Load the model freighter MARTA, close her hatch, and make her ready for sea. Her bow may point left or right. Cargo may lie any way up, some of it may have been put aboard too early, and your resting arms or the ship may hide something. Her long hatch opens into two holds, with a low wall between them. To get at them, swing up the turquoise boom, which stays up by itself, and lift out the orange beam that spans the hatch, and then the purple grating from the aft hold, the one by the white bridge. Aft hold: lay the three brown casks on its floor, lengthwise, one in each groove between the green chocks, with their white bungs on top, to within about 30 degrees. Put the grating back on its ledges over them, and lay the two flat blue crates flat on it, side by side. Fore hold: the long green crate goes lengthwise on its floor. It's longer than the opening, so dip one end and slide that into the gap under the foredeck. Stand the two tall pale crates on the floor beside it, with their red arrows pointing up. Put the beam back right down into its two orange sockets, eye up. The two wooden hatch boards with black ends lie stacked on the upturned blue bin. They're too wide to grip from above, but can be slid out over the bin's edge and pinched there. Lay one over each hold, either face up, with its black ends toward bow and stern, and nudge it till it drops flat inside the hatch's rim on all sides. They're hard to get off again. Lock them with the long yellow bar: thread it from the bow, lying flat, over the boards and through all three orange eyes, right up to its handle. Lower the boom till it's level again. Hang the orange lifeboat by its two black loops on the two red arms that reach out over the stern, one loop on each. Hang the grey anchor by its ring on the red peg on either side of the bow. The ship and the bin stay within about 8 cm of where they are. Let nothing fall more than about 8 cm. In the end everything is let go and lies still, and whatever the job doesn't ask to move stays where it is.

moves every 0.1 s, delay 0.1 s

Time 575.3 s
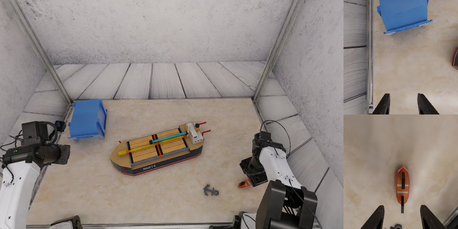C549 R579702332506600502531500405052 L390669346485583553598519497036

R501498501
R501498502
R501498503
R501498503
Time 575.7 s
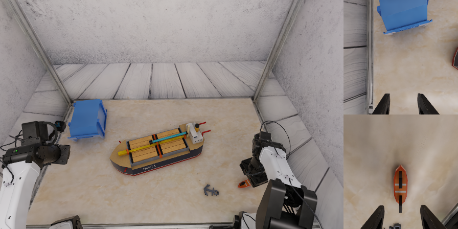C549 R579702332506600502531500405052 L390669346485583553598519497036

R501499502
hold
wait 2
R502511504502500499500
R504519507503500499500
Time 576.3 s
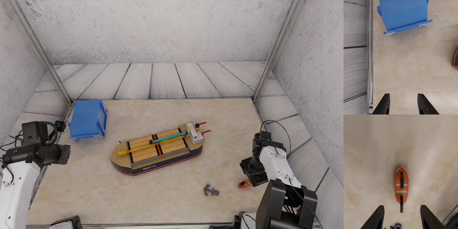C549 R580701333506600502531501405052 L390669346485583553598519497036

R504521507503500499500
R502522502
R501520501501500499500
R500519499
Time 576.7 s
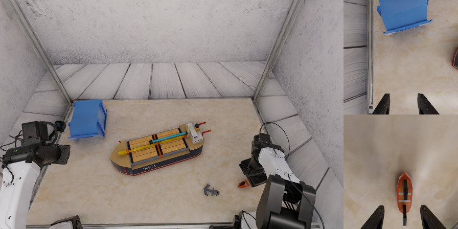C549 R580707334507600504530502405052 L390669346485583553598519497036

R500518498499500500500
R500515497
R500514497499500500505
R499514496499499500505
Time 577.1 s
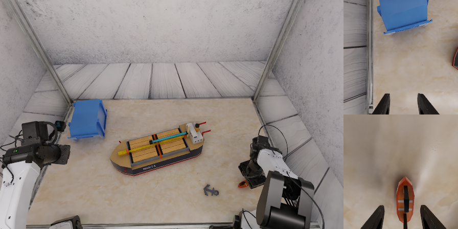C549 R580711334506600503530501405054 L390669346485583553598519497036

R499514495
R499512495
R499509496
R499508497
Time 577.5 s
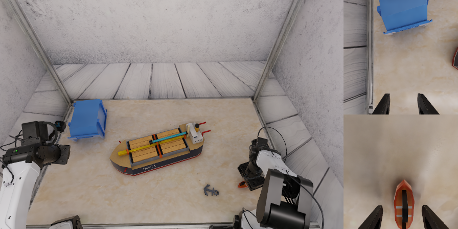C549 R580713333506600503530501405057 L390669346485583553598519497036

R499507496
R499507495
R498506495
R498506495
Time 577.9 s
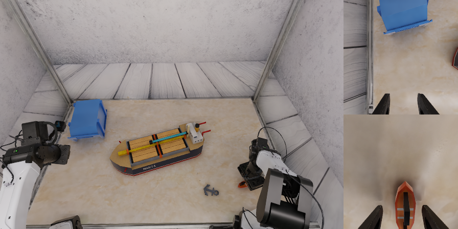C549 R580713333506600504530502404057 L390669346485583553598519497036

R499505496
R499502498
hold
hold
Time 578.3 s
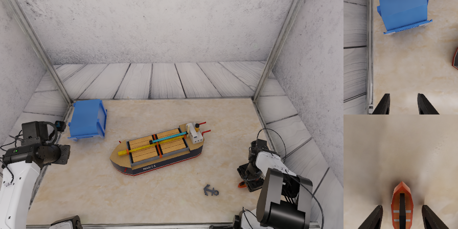C549 R580714333506600503530501405057 L390669346485583553598519497036

hold
R500500500500500500460
R500500500500500500460
R500500500500500500476
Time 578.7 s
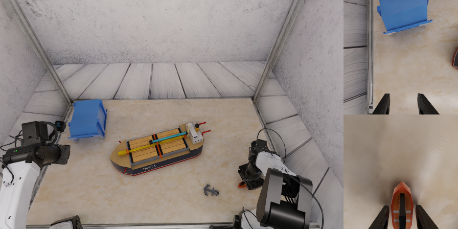C549 R580715332506600503530501405025 L390669346485583553598519497036

R500500500500500500491
R500500500500500500491
R500500500500500500491
R500495499
R500490499
R500482499
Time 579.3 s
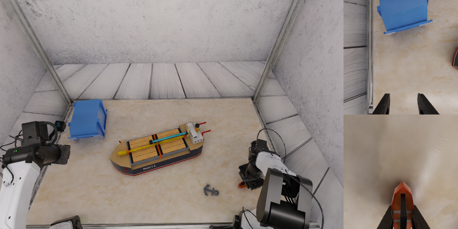C549 R580715332506600502530500405025 L390669346485583553598519497036

R500473501
R501473503
R501479503
R500488499
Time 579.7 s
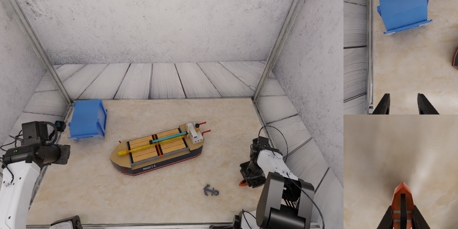C549 R580709333506600503530501405025 L390669346485583553598519497036

R500492499
R501492502
R501492504
R501492504
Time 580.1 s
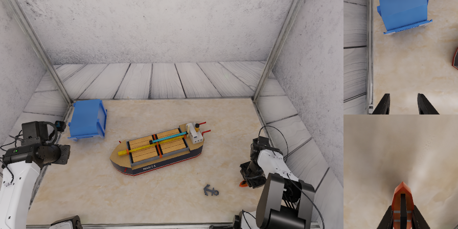C549 R580709331505600501530499405025 L390669346485583553598519497036

R501493504
R501495502
R500497501
hold
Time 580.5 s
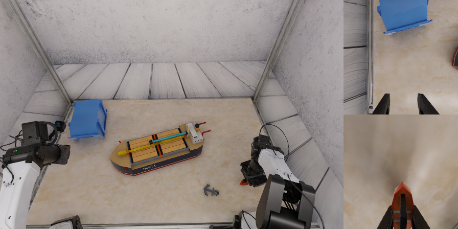C549 R580707332506600502530500405025 L390669346485583553598519497036

hold
hold
R496499508500492500490
R491498514500484500490
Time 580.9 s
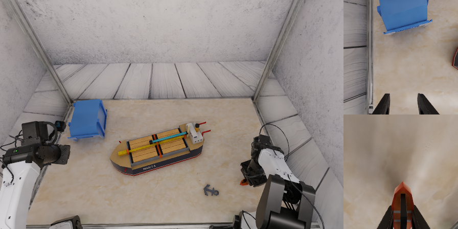C549 R580707332506600502531500405025 L390669346485583553598519497036

R487497520500477500490
R484500521499473501490
R484501520498471501490
R484501520498471501490
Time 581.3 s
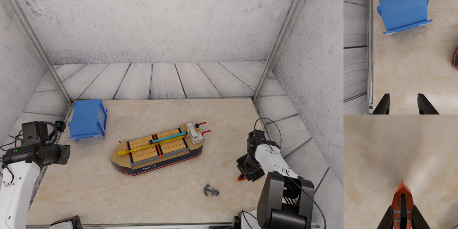C549 R576705339506600505553501415025 L390669346485583553598519497036

R483501520499470501490
R483501520499470501490
R483502521499471501490
R483502524500471501490
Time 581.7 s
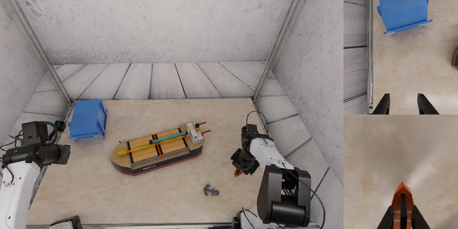C549 R572704346505600506574501433025 L390669346485583553598519497036

R486508519500477501490
R489513515501483501490
R493518509500490501490
R495521505500494502490
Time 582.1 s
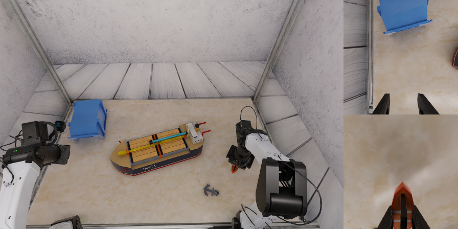C549 R569705350504600508585500448025 L390669346485583553598519497036

R496522501499496502490
R495522498498497502490
R496520498498498502490
R496520498
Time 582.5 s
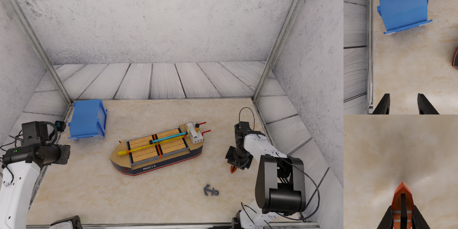C549 R569708351504600508586501450025 L390669346485583553598519497036

R496519497
R496518496
R496518496
R496515497
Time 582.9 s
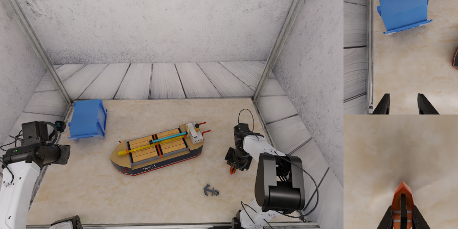C549 R569711351504600508587501450025 L390669346485583553598519497036

R496514497498499502490
R496512497498499502490
R496511496498499502490
R496511496498499502490
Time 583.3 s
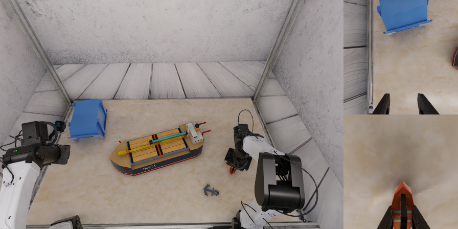C549 R569712351504600508587501450025 L390669346485583553598519497036

R496511496498499502490
R496509496
R497505498
R498502500
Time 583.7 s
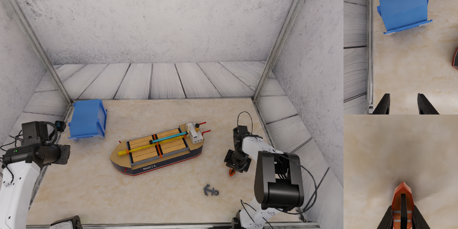C549 R568714350503600506587501450025 L390669346485583553598519497036

hold
hold
hold
hold
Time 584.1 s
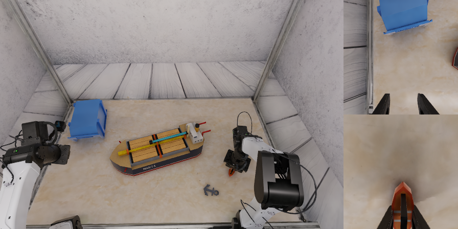C549 R568714350502600507587501451025 L390669346485583553598519497036

hold
R500500499499500500521
R501500499499500500521
R500500499499500500515
hold
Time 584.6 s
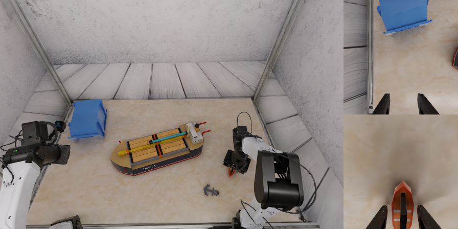C549 R568714350502600507587501451044 L390669346485583553598519497036

hold
hold
R500494499
R500488499
R500478499
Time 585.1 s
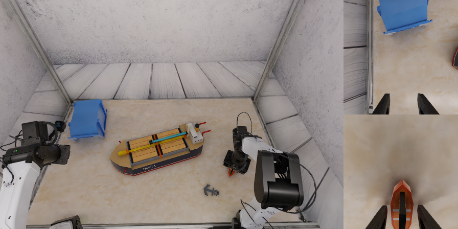C549 R568714349502600504587500451044 L390669346485583553598519497036

R500469502
R500461504503500499511
R500459504503501499511
R500470501502501499506
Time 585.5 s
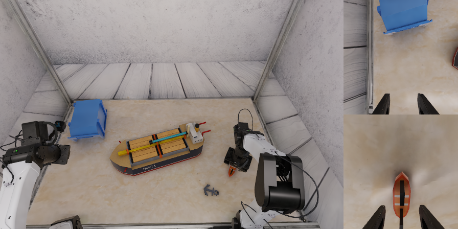C549 R568706350502600505587501451055 L390669346485583553598519497036

R500482499
R500490497
R501492500
R501492502
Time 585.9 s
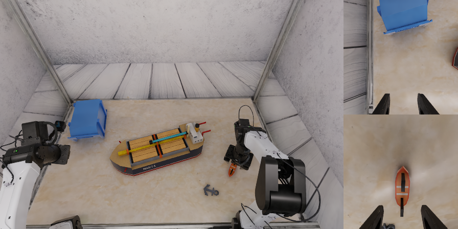C549 R567703349502600504587500452055 L390669346485583553598519497036

R501492504503501499500
R501492504503501499500
R502493504
R502496502
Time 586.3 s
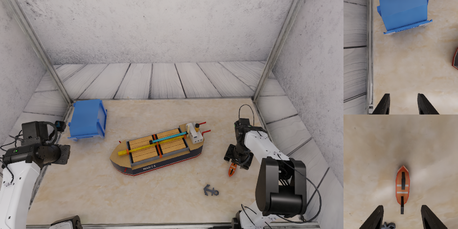C549 R567702350502600506587501451055 L390669346485583553598519497036

hold
hold
hold
R501511502501501499500
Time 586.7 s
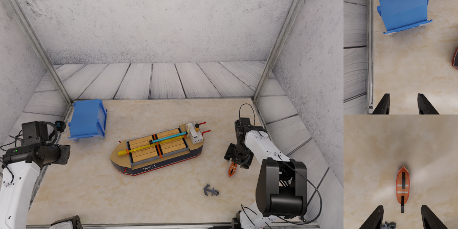C549 R568701350503600506587501451055 L390669346485583553598519497036

R502520503502502500500
R501523504
R501526501
R501525501
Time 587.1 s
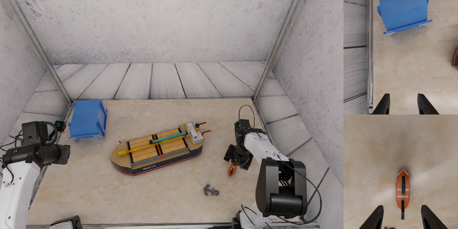C549 R568704351503600509587501450055 L390669346485583553598519497036

R500525499
R500523498498500500500
R500521498
R500518498
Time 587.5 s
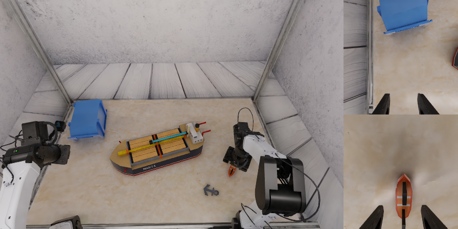C549 R568709351503600509587502450055 L390669346485583553598519497036

R500518496
R501518496497500500500
R501519495497500501500
R501517495496500501500
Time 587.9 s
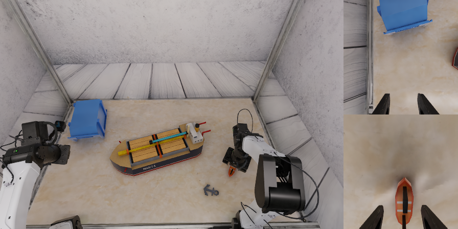C549 R568711351504600509587501450055 L390669346485583553598519497036

R500514495497500501500
R499512496
R499511496
R499511495
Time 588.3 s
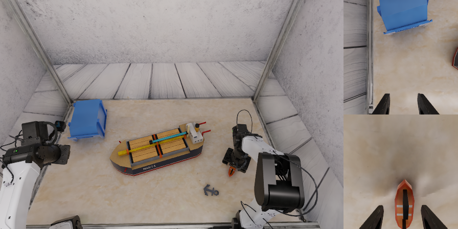C549 R568712351504600509587501450055 L390669346485583553598519497036

R499511495
R499510495
R499506497
R500502499
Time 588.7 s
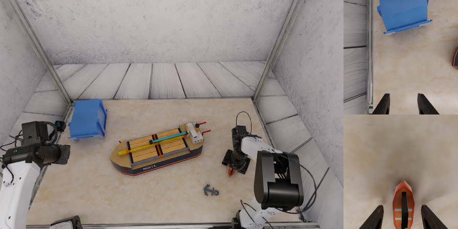C549 R568714350503600506587500450055 L390669346485583553598519497036

hold
hold
hold
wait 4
R500500499500500500460
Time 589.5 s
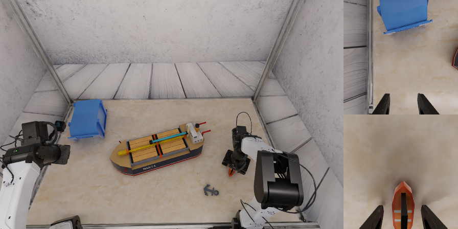C549 R568715350503600507586501450055 L390669346485583553598519497036

R500500499500500500460
R500500500500500500479
R500500500500500499491
R500500500500500499491
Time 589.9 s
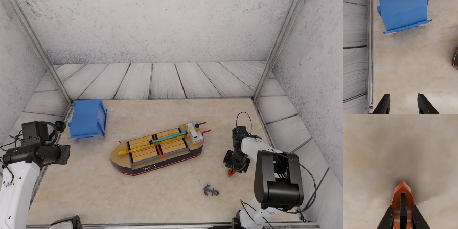C549 R568715350503600506586501450025 L390669346485583553598519497036

R499500500500500500491
R499495500
R499490499
R499481500
R499473500
R499473503
R500477505
R499485502
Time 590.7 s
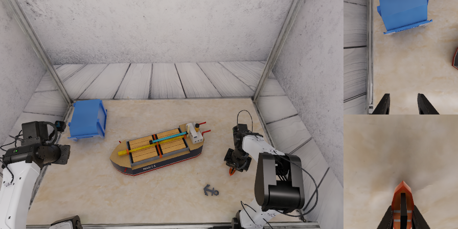C549 R568710350503600505586500450025 L390669346485583553598519497036

R499489502
R499489504
R500489506
R500489506503500500490
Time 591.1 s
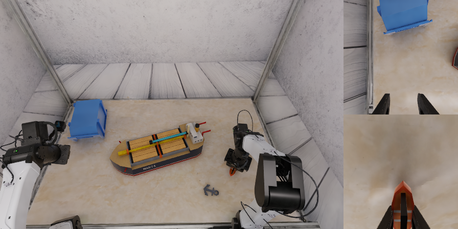C549 R568710348503600503586499450025 L390669346485583553598519497036

R500490506503500500490
R499494504
R499498501
hold
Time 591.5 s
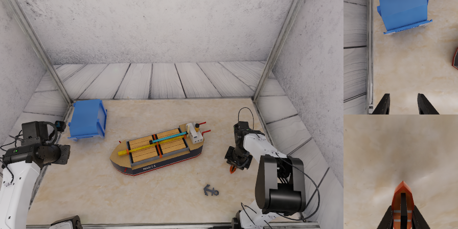C549 R568707350503600506586501450025 L390669346485583553598519497036

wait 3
R495496514500492500490
R490491527500485500490
R491492528499484500490
R488495528498481500490
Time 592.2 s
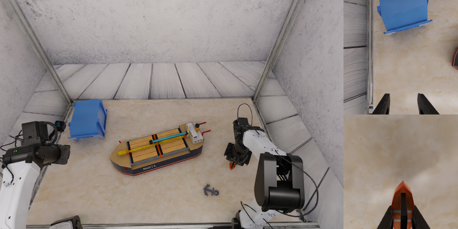C549 R566703358503600510590502457025 L390669346485583553598519497036

R486496526496478499490
R488498521496481499490
R487496525496479499490
R487496525495477500490
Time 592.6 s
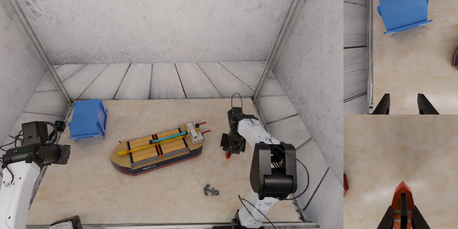C549 R563700367502600510596501473025 L390669346485583553598519497036

R488498521495481500490
R486498524496479500490
R485497523495477500490
R487499521496480500490
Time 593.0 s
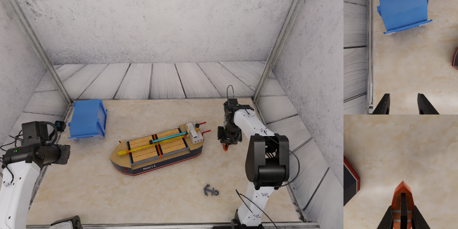C549 R559696377500600509600500492025 L390669346485583553598519497036

R486499524496480500490
R487500521495480500490
R487500522495481500490
R487502518496483500490
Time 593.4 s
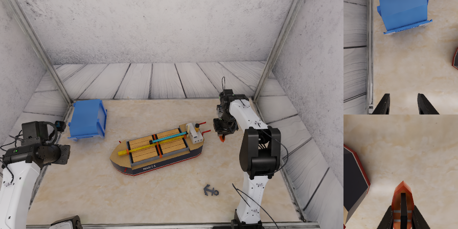C549 R556693388499599511599500510025 L390669346485583553598519497036

R488504512495485500490
R489505510496487500490
R490506509496489500490
R491507506496491500490
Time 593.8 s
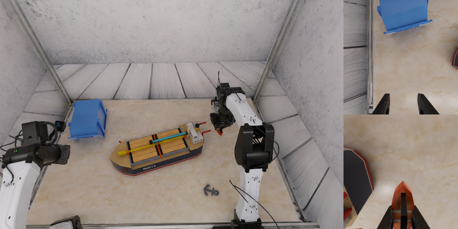C549 R554691393499599510598499522025 L390669346485583553598519497036

R490508504496492500490
R488509502496493501490
R487510500496494501490
R488511501496495501490
